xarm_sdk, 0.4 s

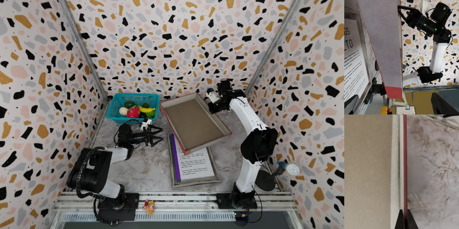R 464 -209 206, 43 17 -88, 39 -92 1, 5. L 281 98 203, 19 -98 0, 0 0 100, 89. Camera -136 54 862, 65 -2 -76, 0 -100 2
right.set_servo_cartesian([464.1, -209.2, 206.0, 179.3, -27.8, 23.1])
right.set_gripper_position(37)
left.set_servo_cartesian([281.0, 97.5, 203.4, 89.9, 0.1, 10.8])
left.set_gripper_position(719)

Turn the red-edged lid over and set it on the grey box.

right.set_servo_cartesian([465.5, -193.2, 228.7, 179.8, -30.2, 22.8])
right.set_gripper_position(0)
left.set_servo_cartesian([281.0, 97.5, 203.5, 89.9, 0.1, 10.8])
left.set_gripper_position(714)
